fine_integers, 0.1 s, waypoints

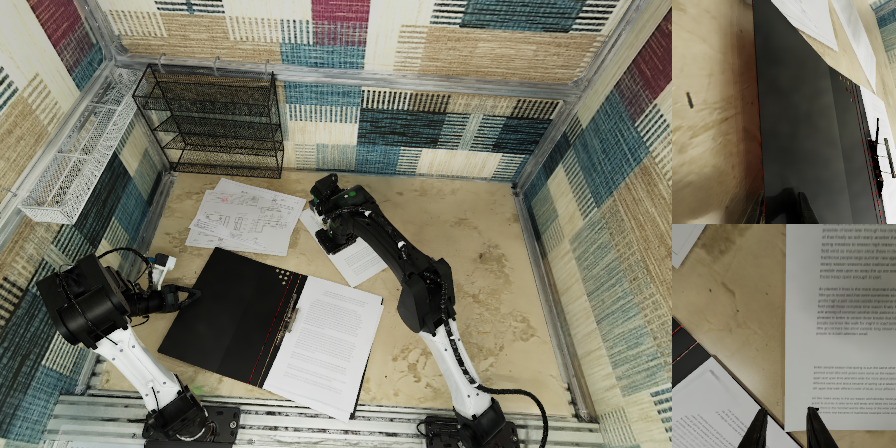R 419 16 96, 16 12 -98, 60 -80 0, 24. L 296 375 24, 45 -75 -49, -25 -63 73, 18. Camera -110 11 967, 57 0 -82, 4 -100 3
41894,1607,9569,-29123,-9679,-2958,2367,29644,37472,2386,21532,-333,6681,1792

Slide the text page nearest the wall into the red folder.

41626,1360,9346,-29199,-9652,-2702,2428,29629,37434,2411,21462,-339,6713,1378
